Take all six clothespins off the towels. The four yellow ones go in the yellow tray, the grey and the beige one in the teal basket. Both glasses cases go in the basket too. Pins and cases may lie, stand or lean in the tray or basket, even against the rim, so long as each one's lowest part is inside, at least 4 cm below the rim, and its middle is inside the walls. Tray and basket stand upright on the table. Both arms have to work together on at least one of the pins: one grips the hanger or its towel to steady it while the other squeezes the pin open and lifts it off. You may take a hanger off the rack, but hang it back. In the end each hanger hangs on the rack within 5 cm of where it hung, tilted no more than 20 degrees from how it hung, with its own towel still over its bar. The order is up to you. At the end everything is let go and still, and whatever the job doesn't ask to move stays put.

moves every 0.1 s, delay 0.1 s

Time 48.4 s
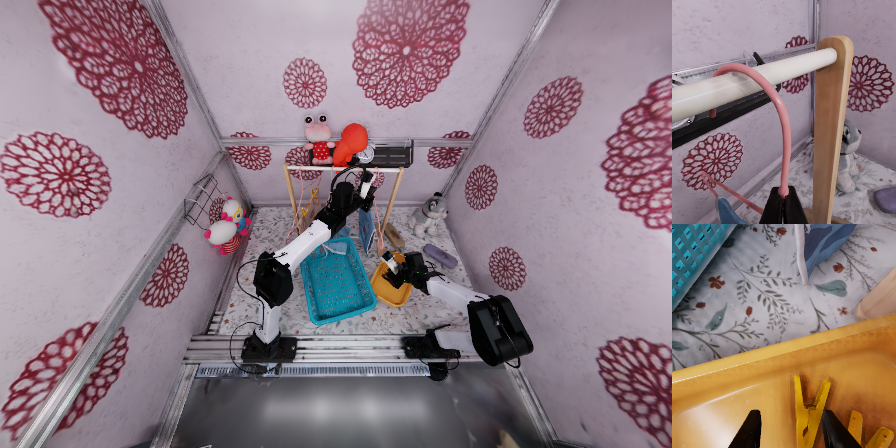C551 R556716347456578545572500569038 L537628396572505569568509427004

L501496500
L500496500
L500497500
L501497500
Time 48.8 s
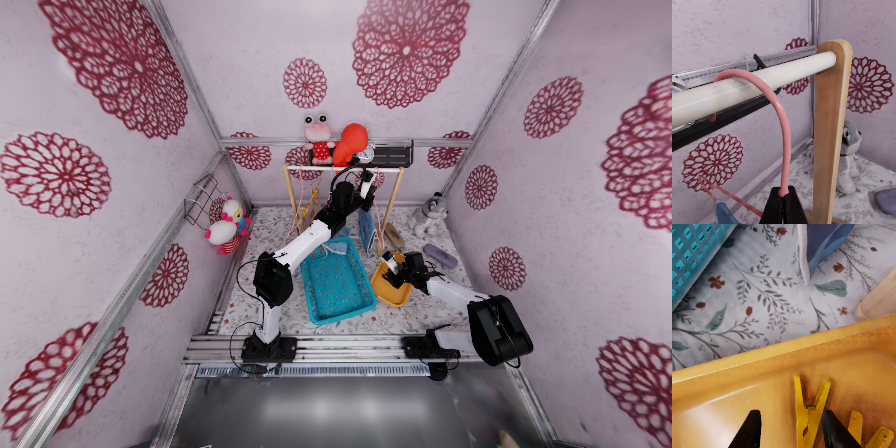C551 R556716348456578545572500569038 L537628396572505569568509428004

hold
L500499500501500500507
L500502501500500500507
L500504500500500500505
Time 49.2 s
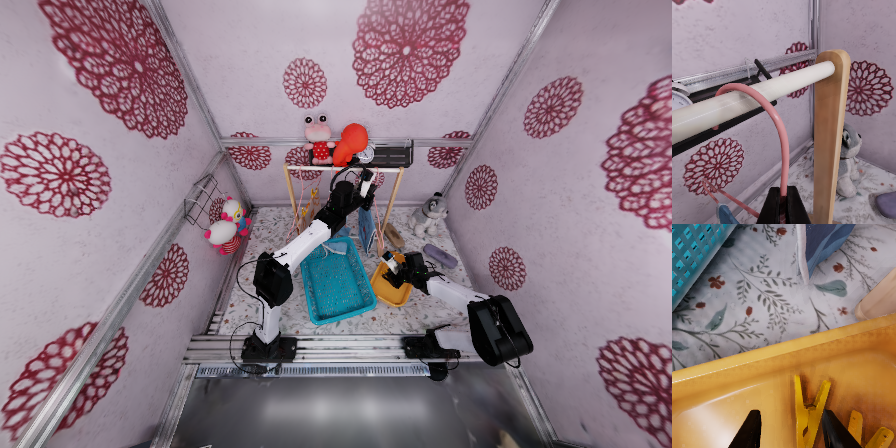C551 R556716348456578545572500569039 L537626396572503569568510428010

L501504500
L501505500
L500506501
L500506501498500501516
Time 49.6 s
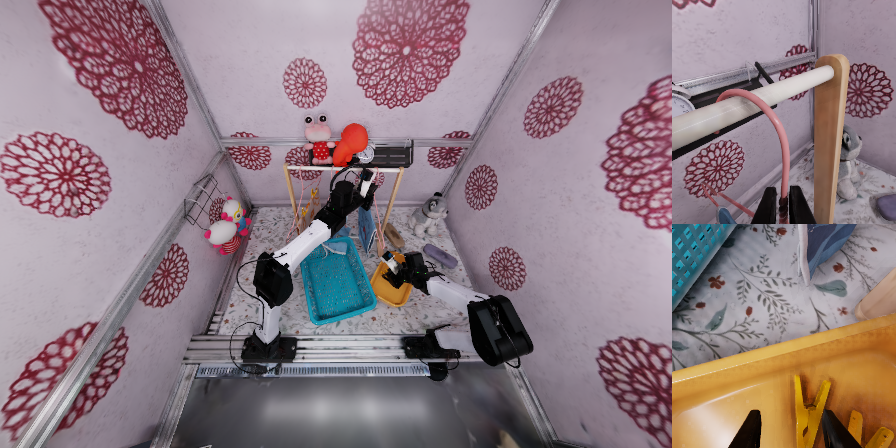C551 R556716348456578545572500569039 L537626396572502569568510428011

L500506501498500501516
L500505500499500501509
L501505500
L500505500
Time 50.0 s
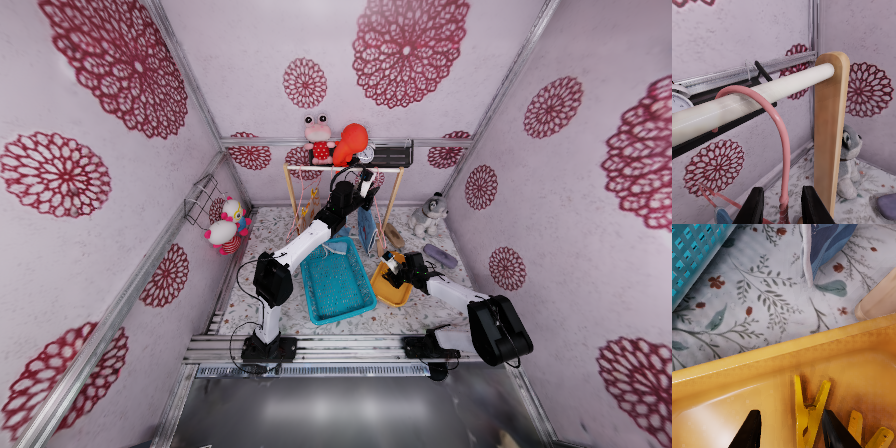C551 R556716348456578545572500569039 L537627396572503569568510428027

hold
hold
hold
hold
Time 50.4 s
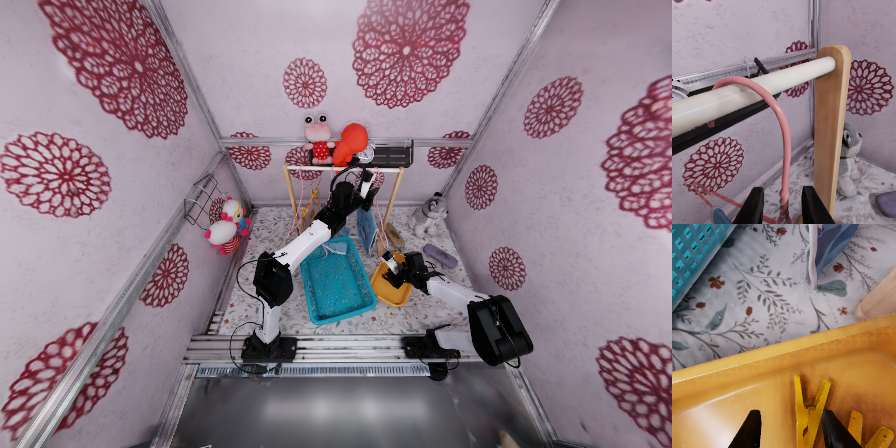C551 R556716348456578545572500569039 L537627396572504569568510428027

hold
hold
hold
hold
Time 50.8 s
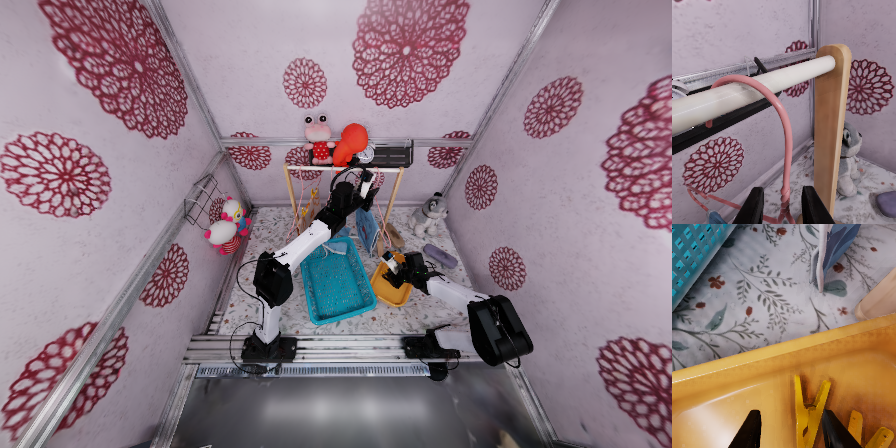C551 R556716348456578545572500569039 L537628396572504569568510428027

hold
hold
hold
hold
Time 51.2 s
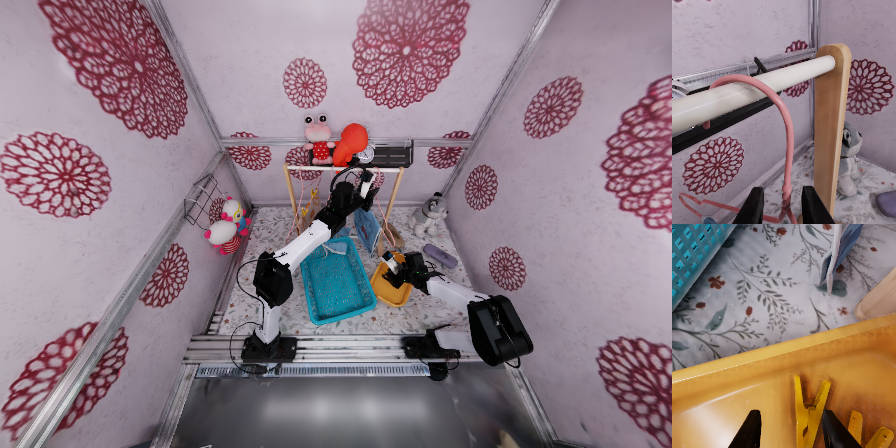C551 R556716348456578545572500569039 L537628396572504569568510428027

hold
hold
hold
hold
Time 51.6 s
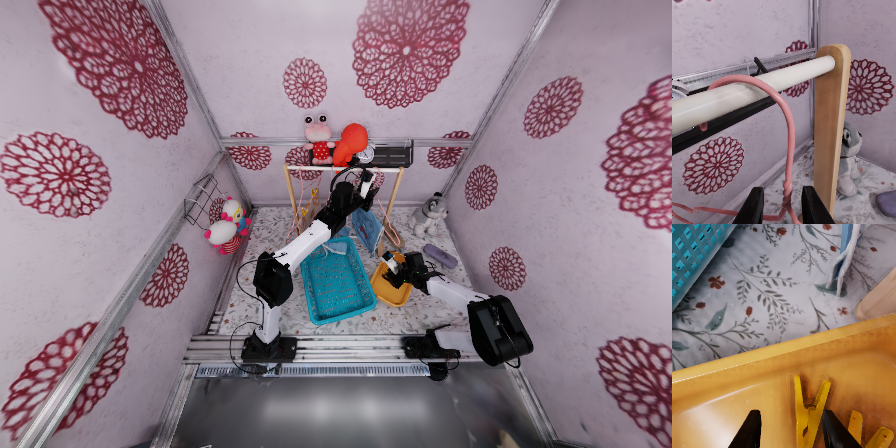C551 R556716348456578545572500569039 L537627396572504569568510428027

hold
hold
hold
hold
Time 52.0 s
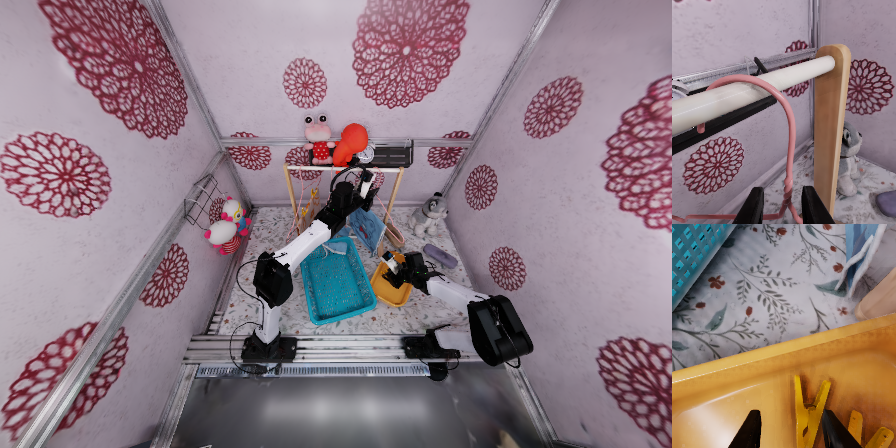C551 R556716348456578545572500569039 L537627396572504569568510428027

hold
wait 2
L499500504500494500500
L497500507500487501500
L496500509500483501500
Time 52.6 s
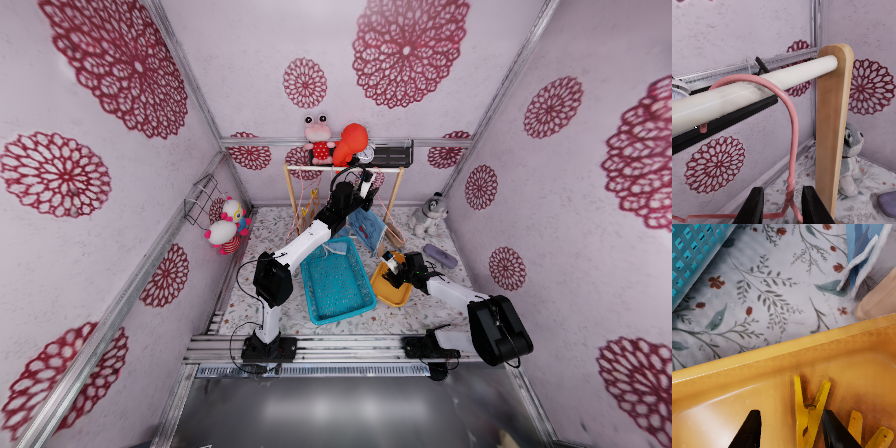C551 R556716348456578545572500569039 L536628397571504571570510429027

L499500508501481502500
L502498507502482502500
L502497509502482501500
L505500509502486501500
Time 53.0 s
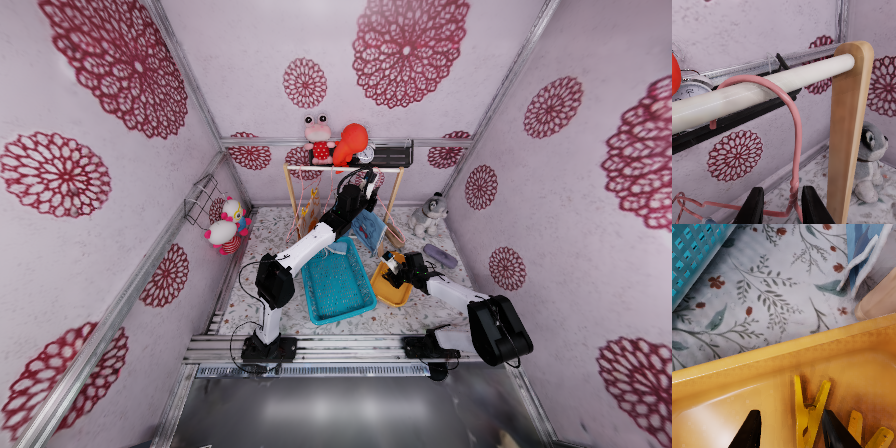C551 R556716348456578545572500569039 L537625396558503582581513442027

L508507510500489501500
L508515511499493502500
L507518511498495502500
L506516510498497502495
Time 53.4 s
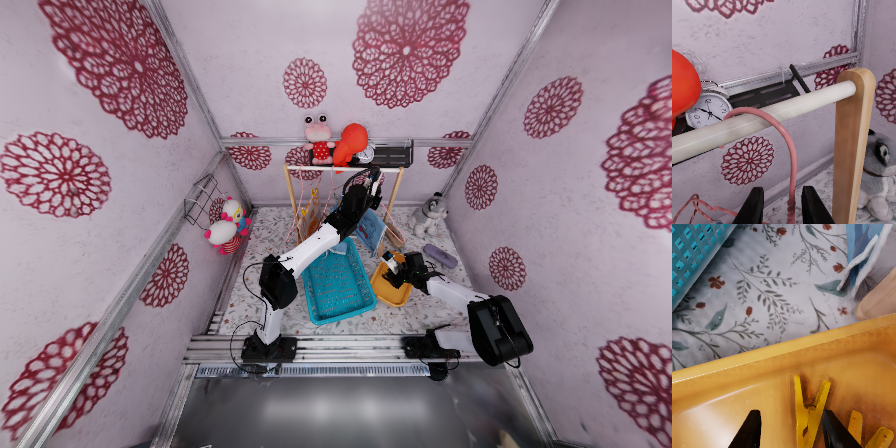C551 R556716348456578545572500569039 L537623397552501586585513448027

L506514509498498502495
L507514508498499502494
L507514508499499501494
L506514506498499502494
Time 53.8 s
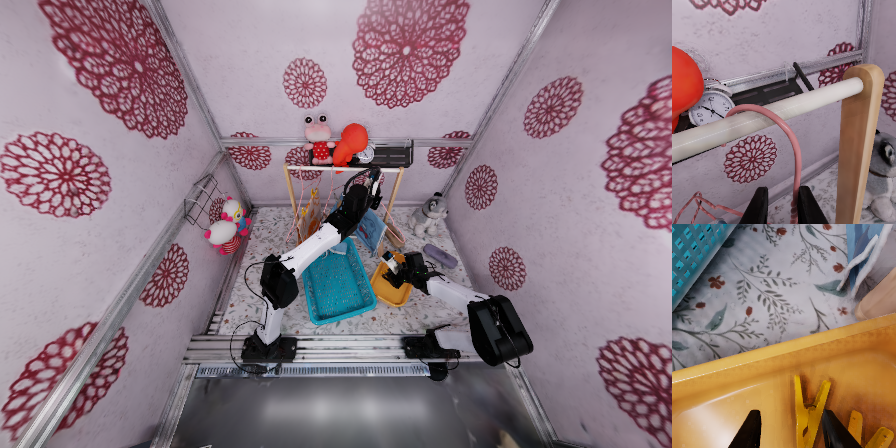C551 R556716348456578545572500569039 L537624398550502586585514450020

L504509504499500501494
L502501501500500500494
L500495499501500499495
L499494499
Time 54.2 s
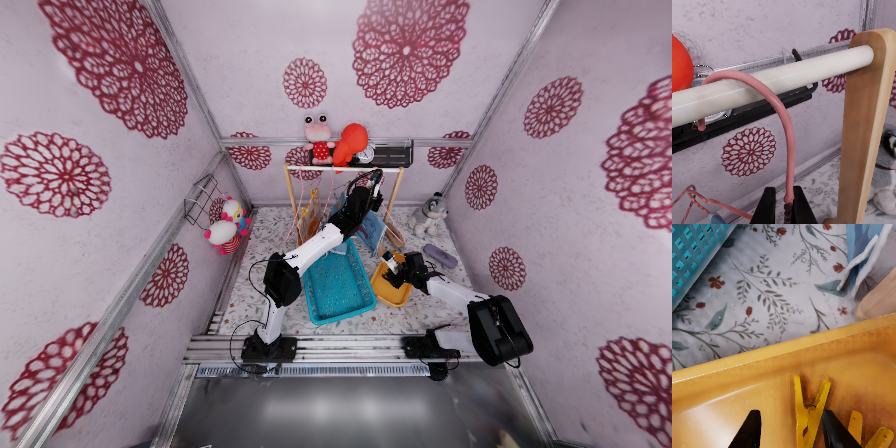C551 R556716348456578545572500569039 L539628399550505587585514450010

L500496499
L499497499
L499497499
L499498499501500499495
L499498500501500499495
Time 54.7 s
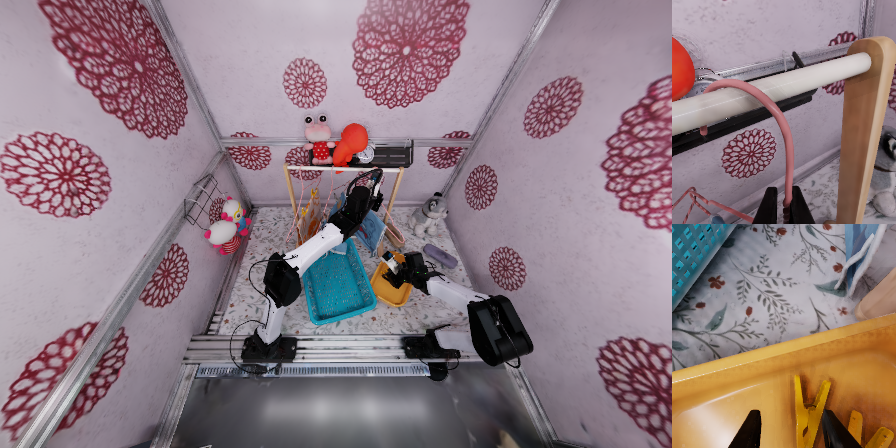C551 R556716348456578545572500569039 L539628399550504587585514450006

L499498500500500500495
L499498500
L499498500
L499498500
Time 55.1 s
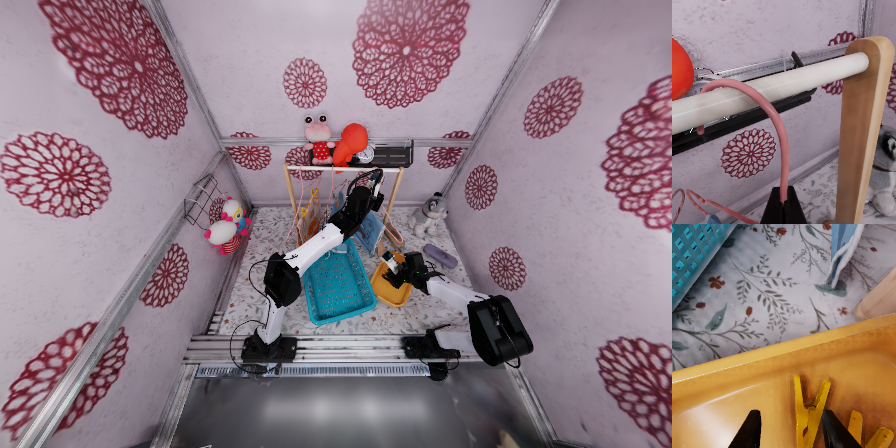C551 R556716348456578545572500569039 L539628399550505587585514450003

L499498500501500499507
L499498500
hold
L500498499
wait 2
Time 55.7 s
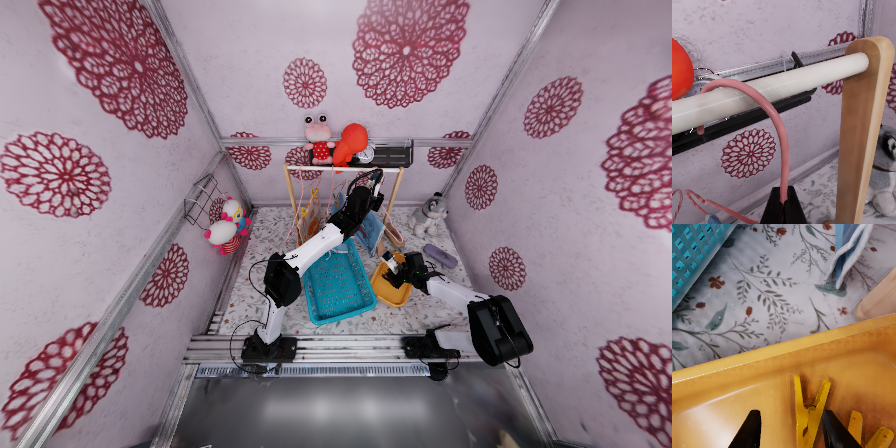C551 R556716348456578545572500569039 L539628399550504587585514450003

hold
hold
hold
hold
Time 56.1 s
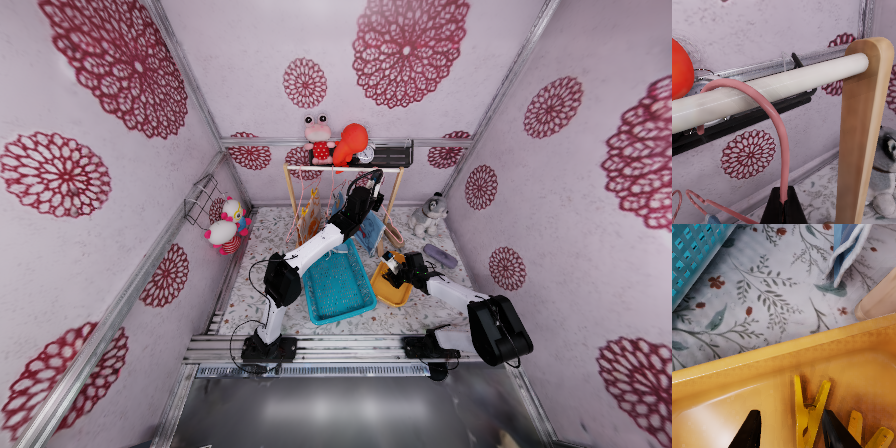C551 R556716348456578545572500569039 L539628399550504587586514450003

hold
L497495499500502500500
L495490499500504500500
L491491498500509500500
L486491497500514500500
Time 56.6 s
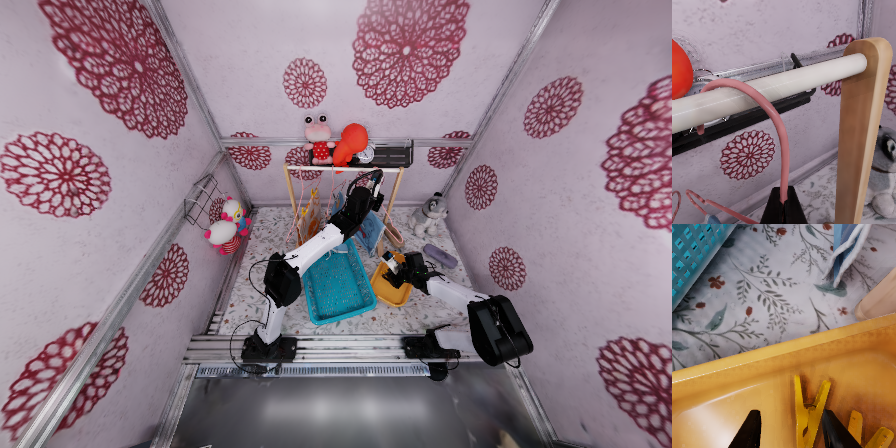C551 R556716348456578545572500569039 L540628399552504585584514448003

L480492498500517500500
L479491497500518500500
L482492495500520500500
L486492492501521499500
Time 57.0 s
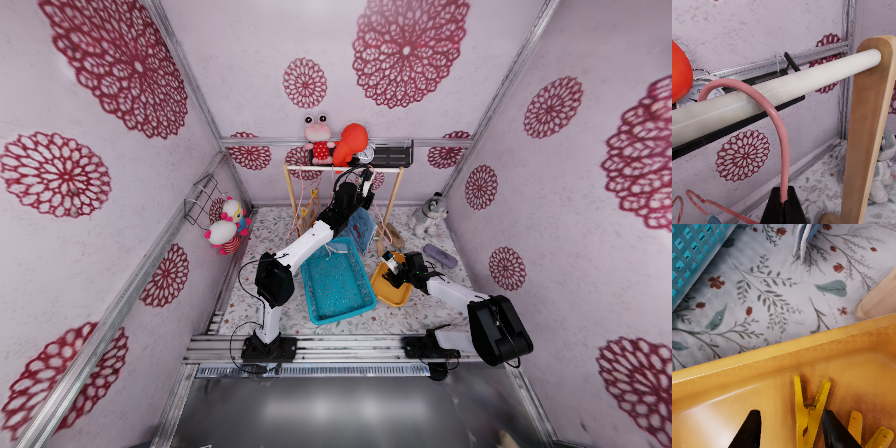C551 R556716348456578545572500569039 L532627400563505578577513437003

L490494491501520499500
L492495491501517499500
L496497491501513499500
L498500492501508499500
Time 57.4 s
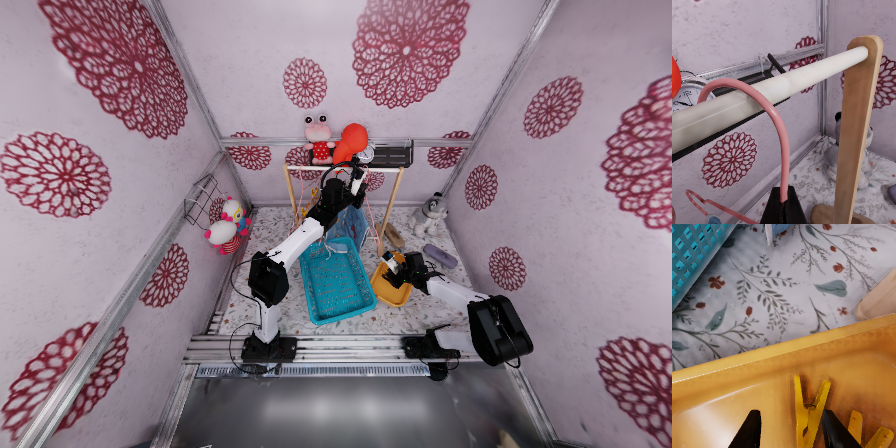C551 R556716348456578545572500569039 L529628400573505568567512427003

L499499494501505500500
L499499496500503500500
L498498497
L498498498
